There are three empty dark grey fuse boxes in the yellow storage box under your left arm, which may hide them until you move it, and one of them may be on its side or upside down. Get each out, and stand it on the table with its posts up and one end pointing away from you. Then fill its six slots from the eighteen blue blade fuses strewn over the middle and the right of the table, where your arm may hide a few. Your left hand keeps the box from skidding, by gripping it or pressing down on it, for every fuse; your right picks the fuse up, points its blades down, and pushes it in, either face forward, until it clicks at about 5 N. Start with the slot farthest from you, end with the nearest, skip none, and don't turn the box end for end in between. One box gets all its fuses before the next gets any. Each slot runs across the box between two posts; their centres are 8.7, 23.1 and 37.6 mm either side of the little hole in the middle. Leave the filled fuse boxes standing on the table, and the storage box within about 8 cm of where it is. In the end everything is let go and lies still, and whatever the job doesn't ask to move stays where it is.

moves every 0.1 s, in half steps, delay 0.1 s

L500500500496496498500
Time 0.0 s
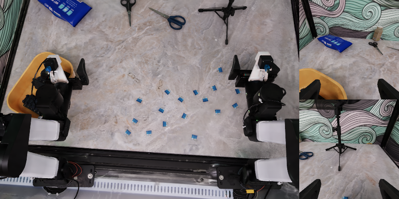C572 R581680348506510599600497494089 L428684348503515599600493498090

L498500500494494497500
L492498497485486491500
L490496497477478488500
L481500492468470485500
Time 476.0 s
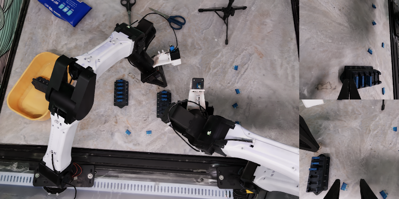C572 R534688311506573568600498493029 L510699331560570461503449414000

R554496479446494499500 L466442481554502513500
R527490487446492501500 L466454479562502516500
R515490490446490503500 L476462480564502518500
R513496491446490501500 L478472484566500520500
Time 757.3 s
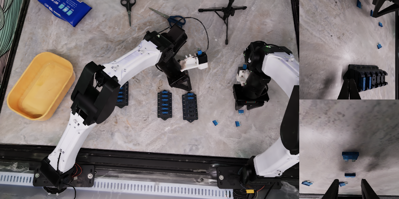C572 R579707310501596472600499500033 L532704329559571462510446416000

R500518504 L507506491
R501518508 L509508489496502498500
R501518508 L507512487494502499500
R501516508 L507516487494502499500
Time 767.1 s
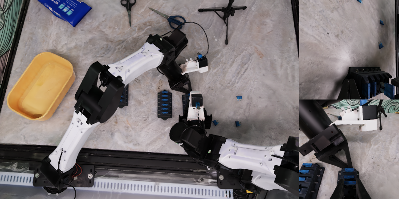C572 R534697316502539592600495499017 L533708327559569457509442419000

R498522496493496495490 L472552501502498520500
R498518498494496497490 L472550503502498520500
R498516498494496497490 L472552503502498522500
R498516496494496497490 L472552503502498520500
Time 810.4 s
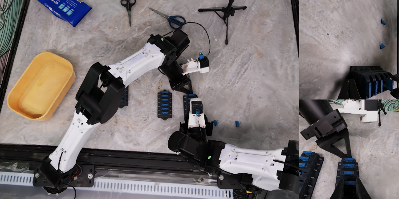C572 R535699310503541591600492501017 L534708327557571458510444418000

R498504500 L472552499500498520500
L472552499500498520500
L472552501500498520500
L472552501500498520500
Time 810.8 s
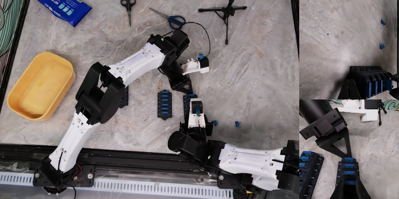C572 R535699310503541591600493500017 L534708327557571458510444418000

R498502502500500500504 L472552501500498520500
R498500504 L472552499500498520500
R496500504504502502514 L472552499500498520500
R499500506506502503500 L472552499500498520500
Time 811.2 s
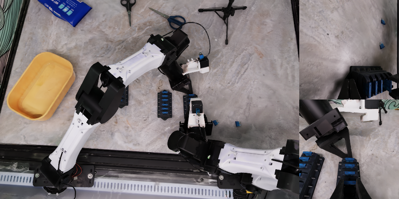C572 R535699311502542591600494500019 L534708327557571458510444418000

R499494506506502503508 L472552499500498520500
R499482506509504507500 L472552499500498520500
R499462506509504509500 L472552501500498520500
R499444506511504511500 L472552499500498520500
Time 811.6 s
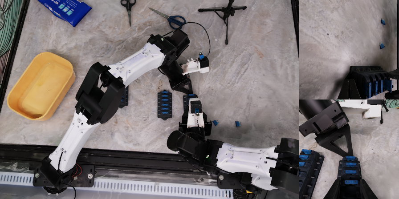C572 R534701311502542591600493501030 L534708327557571458510444418000

R501430506509504509500 L472552501500498520500
R505424506504504504500 L472552501500498520500
R522442500496504498500 L482522502503498512500
R539462492487504493500 L492494503504500504500
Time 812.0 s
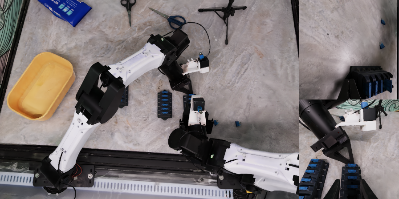C572 R533692311500541591600499500030 L534708327557571458510444418000

R551480487483502490500 L503466506508500495500
R541488490485502491500 L505460506507500493500
R555490485477500494500 L501456510511500493500
R568490481469500495500 L499448512513500491500
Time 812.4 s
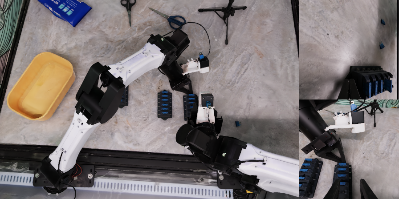C572 R540689310502549587600496499030 L534708327557571458510444418000

R566486481472500497500 L499446514513500491500
R568488477467498495500 L496430519517500488500
R573498471461494492500 L494412525521500484500
R568496473465492491500 L494406525521500484500
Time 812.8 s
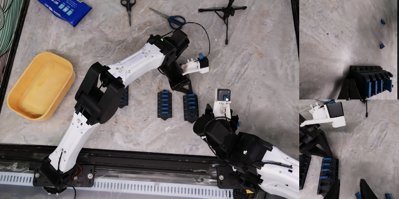C572 R551688308505563578600499495030 L533708327557571459509445417000

R564494472459490494500 L494394519529500485500
R561496470453486493500 L487394511533500489500
R552496477447486495500 L478402496544498496500
R534498481445482497500 L477408486554498499500
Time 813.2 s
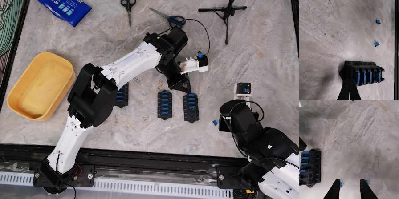C572 R564687305508578562599498490030 L531701327557574464509451413000

R513502485444478500500 L480422480562498500500
R505502489446480499500 L492428477566498499500
R505498493448482501500 L496438482568496499500
R508494495450484501500 L495444488568492501500
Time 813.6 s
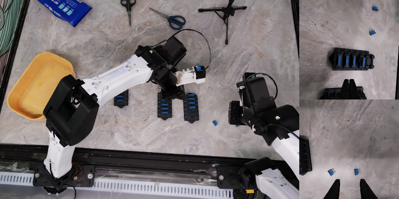C572 R569688304506594535600496493030 L525697318551584481509472404000

R510492495452486501500 L495444492568490501500
R511492493452488501500 L495442494568490499500
R511494489462488500500 L501442492568488497500
R511492487470490499500 L505444489568488497500
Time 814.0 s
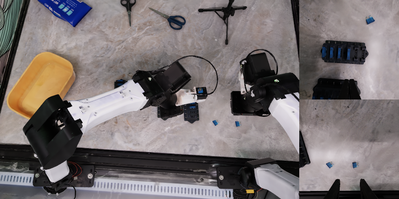C572 R570688306505599509600496496030 L522696310543590504508500400000

R507492485484490500500 L519452486568488497500
R505490487492492499500 L530458483566486495500
R503492492496492498500 L538464480566486495500
R504492496498492498500 L540466480566484494500
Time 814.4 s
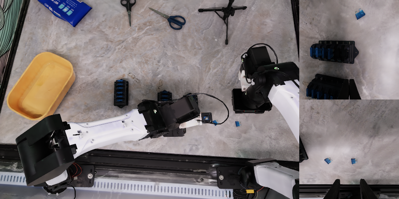C572 R571688305504600500600496497030 L524698300537589528504529404000

R504492498500492498500 L532462501549484489500
R504492500502494498500 L525478510541482490500
R504492500 L521486512537482492500
R504494502 L519484512531484491500
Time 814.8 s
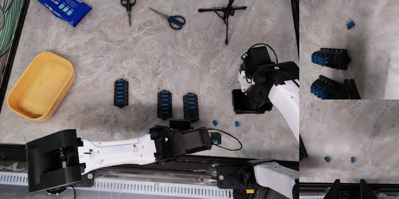C572 R571688304504600499600496499030 L529698294534581547503549413000

R502494502 L521488512523488488500
R502496502 L524484522517490484500
L523484526512490483500
L519486526511492485500
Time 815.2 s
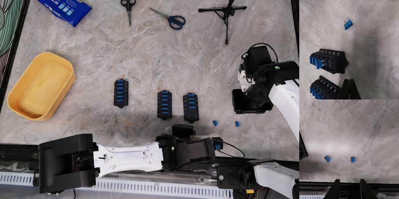C572 R571687304504600499600496500030 L530702293532577555503557418000

L517484526509492485500
L517482526507492485500
L513482525507492485500
L513482527507494487500
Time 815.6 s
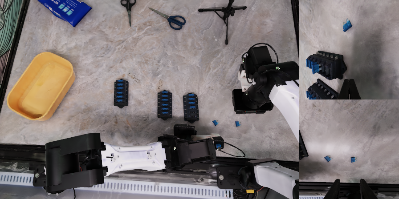C572 R571687304504600500600496500030 L532705294532576556504558419000

L513482527507494485500
L511482525507494487500
L508480523505494487500
L508476521505496489500
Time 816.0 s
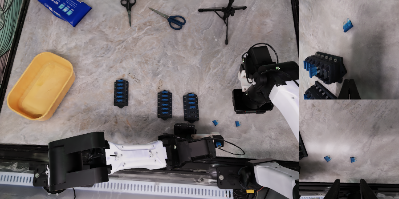C572 R571687304504600500600496500030 L532707295532576557506558419000

L508474519505496489500
L508474519505496489500
L508474517505496489500
L508474517505496489500
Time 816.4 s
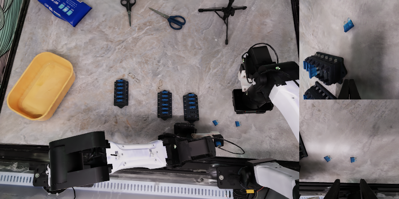C572 R571687304504600500600496500030 L532707296532576557506558419000

L507476513505496489500
L505478510505498491500
L505480506503498494500
L504480504
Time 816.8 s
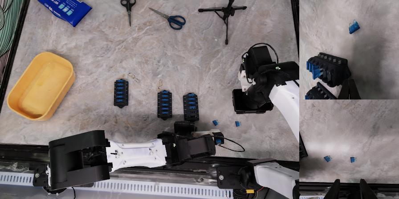C572 R571687304504600500600496500030 L533706298533574558508559420000

L504480502
L504482502
L502488502
L502496500
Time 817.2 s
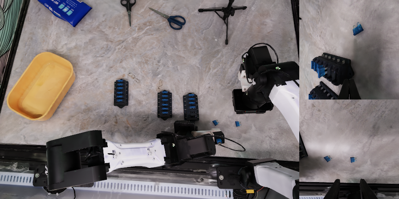C572 R571687304504600500600496500030 L533704298535573559510560421000

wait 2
R486500501 L502500504
R472500503 L503500506502498498500
R444504508 L505502510
R423508512 L507502511504496496500
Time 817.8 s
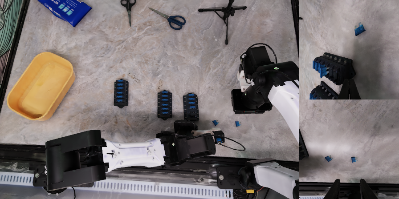C572 R569687304504600500600496501030 L533704298535573560510560421000

R419512516 L507502511504496496500
R417518518498506500500 L507506509
R416520520500508500500 L507510507
R410522521500508500500 L505512508
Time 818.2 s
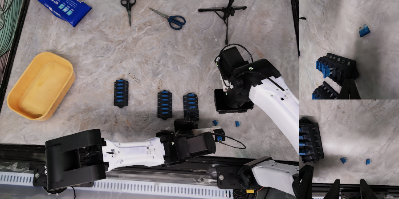C572 R557688306505600500600495504030 L533703300535571561513561422000

R433518517500508502500 L505514506502498500500
R434520519500510502500 L504518504
R428524519500508502500 L502522502
R425526517498506500500 L502524502
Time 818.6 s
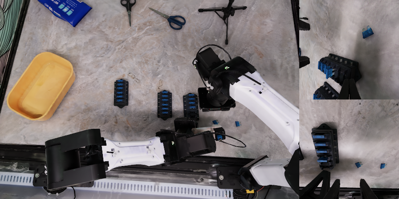C572 R547691308505600500600495502030 L534702301535570562514562423000

R437528514 L500530500499500506500
R455528512 L498536498499500508500
R469526509 L496540498499500508500
R475526507 L496540498499500508500
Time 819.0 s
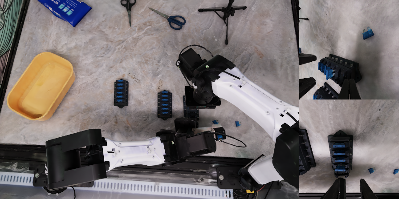C572 R538694310506600500600494501030 L534703301535570562514562423000

R480520502 L496538498499500508500
R482518502 L496538498499500508500
R486516499 L496536498499500508500
R488514497 L496532498499500506500
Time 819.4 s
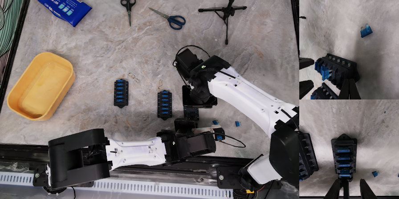C572 R537696311505600501600495500030 L533704301534570562513562423000

R489512495 L498530498499500506500
R491512495 L498528498
R491512495 L498528498
R491512495 L498528498
R491510495 L491532495497500508500
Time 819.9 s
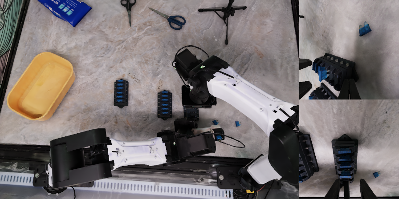C572 R536696311505600500600495500030 L533706301533571562513562422000

R494506497 L489530493495502509500
R496502498 L489526491495502509500
L483534488493502511500
L479540486491504515500
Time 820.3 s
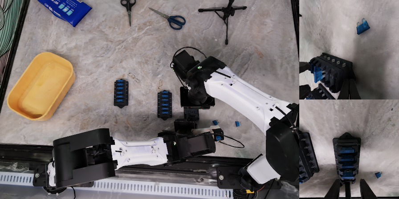C572 R535698311505600499600495500030 L533707301532571562512562423000

L476544484490504517500
L472548483490504517500
L470552479488504519500
L466556477486504521500
L461560476486506523500
L461560476486506523500
L463560475486506523500
L462560478486504523500
L464560477486504523500
L464558477486504523500
L464558477486504523500
L463558475486506521500
L463558475486506521500
L463558475486506521500
R498500502500500502480 L461560476486506523500
R496502502500500502480 L461560476486506523500
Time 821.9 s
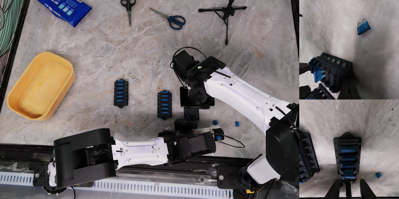C572 R535698311505600499600495500025 L533707301532571563512563423000

R496504502500500502487 L461560476486506523500
R496506500 L461560476486506523500
R498508500 L461560476486506523500
R500508498498500500500 L461560476486506523500
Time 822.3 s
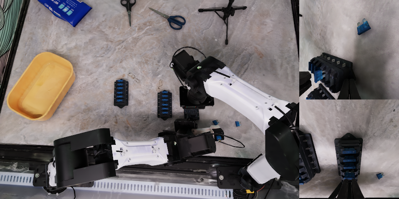C572 R535698311505600499600495500004 L533707301532571563512563423000

R502510496496500498500 L461558476486506521500
R503512494 L463558475486506521500
R503514492494500497500 L461560476486506523500
R505516489494500497500 L461560476486506523500
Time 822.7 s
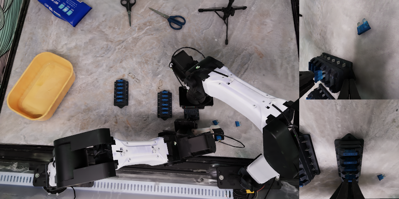C572 R534699311505600498600495500004 L533707301532571563512563423000

R512530481489500493500 L461560476486506523500
R516540474485500491500 L461560476486506523500
R517546472485500489500 L461560476486506523500
R521552466481500490500 L461560476486506523500
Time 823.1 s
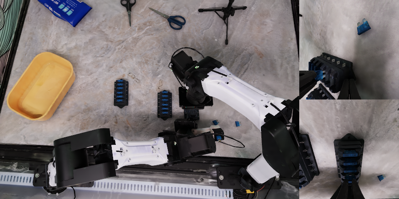C572 R535700311506600498600494500004 L533707301532571563512563423000

R524558461479500488500 L461558476486506523500
R528564459479500486500 L463558475486506521500
R532568455476500484500 L463558475486506521500
R533572452474500482500 L463558475486506521500
R533572450474500482500 L464558477486506521500
R535576448472500483500 L463558475486504521500
R535572448474500482500 L463558475486504521500
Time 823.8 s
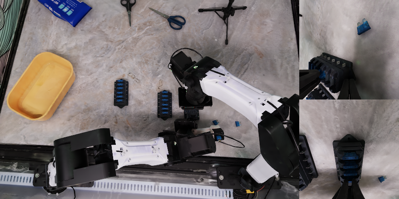C572 R535701311506600496600494500004 L533707301532571563512563423000

R537570446474500482500 L464558477486506521500
R537570446474500482500 L462558478486504521500
R537568446474500482500 L464558477486504521500
R537570446474500482500 L463558475486506521500
R537570446474500482500 L464558477486506521500
R537570446474500482500 L464558477486504521500
R537568446474500482500 L463558475486506521500
R537568446474500482500 L463558475486506521500
R532558455479500486500 L463558475486506521500
R527548463483500488500 L463558475486506521500
R520522476491500493500 L464558477486506521500
R513496489498500498500 L463558475486506521500
R513492489500500500500 L463558475486506521500
R519464490500504502500 L463558475486506521500
R527436491500508502500 L463558475486504521500
R525438489500508502500 L463558475486506521500
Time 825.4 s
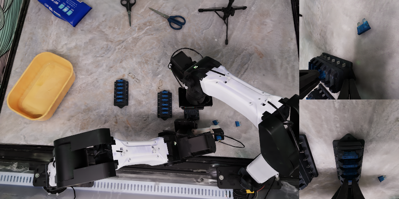C572 R535700311506600496600494500004 L533707301532571563512563423000

R534444497500520500500 L464558477486504521500
R546460495496532498500 L462558478486504521500
R558474496496544496500 L474532482489504513500
R560480500498552498500 L485508489494502505500
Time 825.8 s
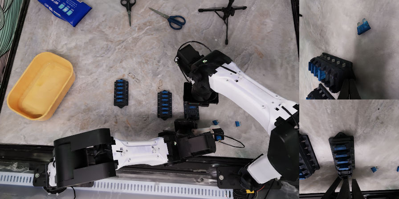C572 R539693312506600496599494490004 L533707301532571563512563423000

R562484500502554500505 L497484494498502498500
R564490496502556500505 L508460501503500490500
R569500487500556500510 L502452496503500488500
R571504485502556500508 L501444490502500484500
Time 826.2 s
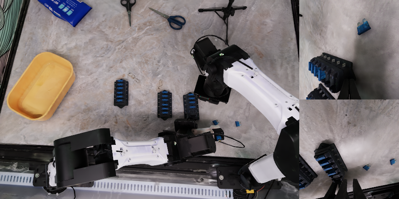C572 R547692314505600495593494464010 L533707301532571563512563423000

R571508483502556502512 L496424482502500478500
R569510483504556502508 L496406478503500472500
R564514482506556501512 L495404486493500473500
R562518478506556501508 L496410496485502475500
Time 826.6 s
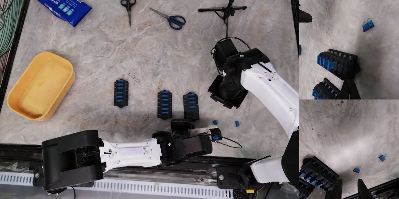C572 R558694312504600494579493440024 L531701300535569563516562423000

R558520474506556501509 L491430515468502479500
R556522474506556501505 L485448528456504482500
R549524471506556499500 L483456536448504483500
R545528467506556499500 L491456529446508481500
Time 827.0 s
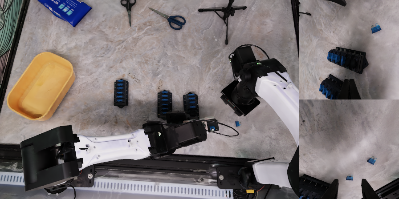C572 R567697308502600494559494420034 L527695304539575553520549415000

R534530462506558499500 L498458520444512479500
R530532461506558499500 L500460518442514480500
R520532460506556499500 L500462518442516480500
R514532460506556501500 L500468518442518480500
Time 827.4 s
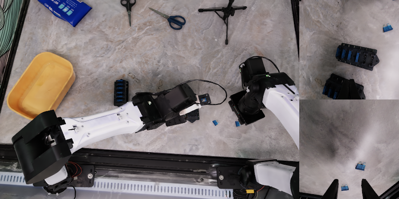C572 R572703302502600495535495407034 L524692313544584532525523406000

R507524469506546501500 L502484516442520484500
R504518478506536499500 L501494512440520486500
R503510488506524499500 L516498515440520484500
R503506492504514500500 L526498518440518482500
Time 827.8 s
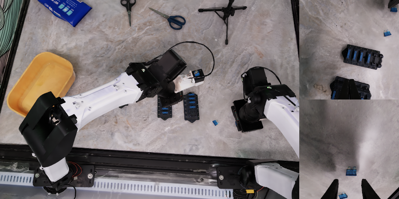C572 R573706298501600497516497401034 L523692322550586507524495403000

R505504491502508500500 L536500521440518482500
R505502491 L538502522440518482500
R505502489 L536502515442516484500
R505502487 L531502505446514485500
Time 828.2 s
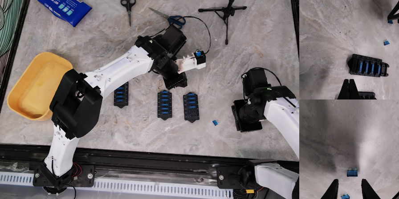C572 R573706298500600498512498401034 L528697332555582483519467407000

R503502490 L517492484461512488500
R503502492 L513494469471512489500
R504502496 L510494463479510490500
R502502496 L518492474487508489500
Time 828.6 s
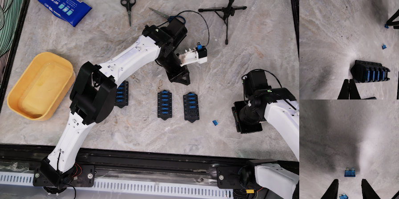C572 R573707297500600498512498401034 L531701334556576467516451414000

L518498480491506491500
L516496482495506490500
L516494482497504490500
L516494482497504490500
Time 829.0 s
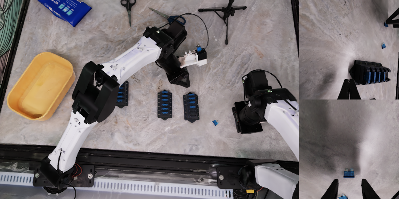C572 R573707297500600498511498401034 L531704333556575464515448416000

L516498478495504490500
L520494480497504490500
L518490480497504490500
L516488482497504490500
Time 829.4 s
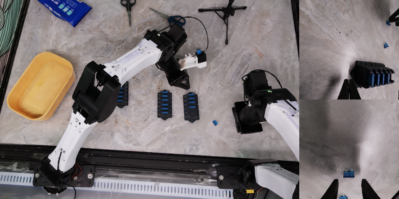C572 R573707297500600498511498401034 L531706331556575464515448416000

L516484482497504490500
L515482484497504490500
L515480484497504490500
L513478485497504492500
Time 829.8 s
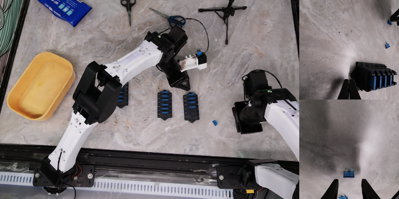C572 R573707297500600498511498401034 L532707331556574464514448416000

L513478485497502492500
L513478485495502492500
L511478487497502492500
L509476493499502492500
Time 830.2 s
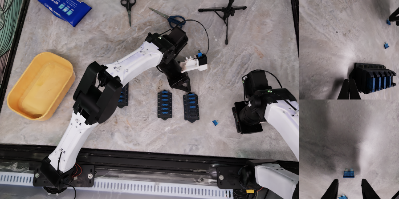C572 R573707297500600498511498401034 L532708330557573462514447416000

L504480500
L502480502
L502482504
L500484504
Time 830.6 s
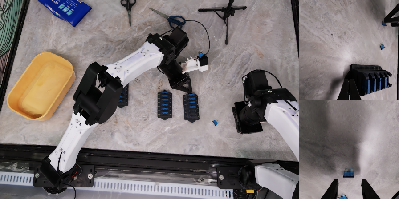C572 R573707297500600498511498401034 L533706329558572461512446417000

L500492504
hold
L498504502
L498504502
